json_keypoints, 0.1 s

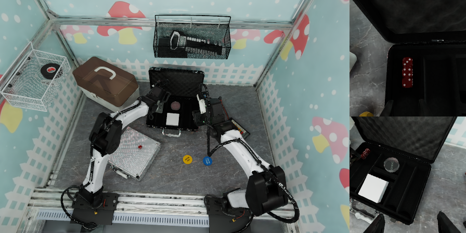R 393 -165 194, 74 25 -63, 34 -94 2, 60. L 512 80 64, 60 8 -80, -4 -99 -13, 26. Camera -108 -49 945, 53 1 -85, 4 -100 2
{"right": {"points": [305.2, -195.4, 269.3, 379.9, -127.4, 193.2, 406.9, -202.4, 194.5]}, "left": {"points": [440.1, 70.9, 159.6, 510.8, 57.9, 60.8, 512.9, 103.1, 66.9]}}

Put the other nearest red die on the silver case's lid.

{"right": {"points": [338.1, -177.6, 291.5, 429.4, -117.9, 227.9, 446.5, -194.8, 229.1]}, "left": {"points": [454.4, 71.7, 144.1, 525.3, 60.2, 45.4, 526.6, 104.7, 51.4]}}
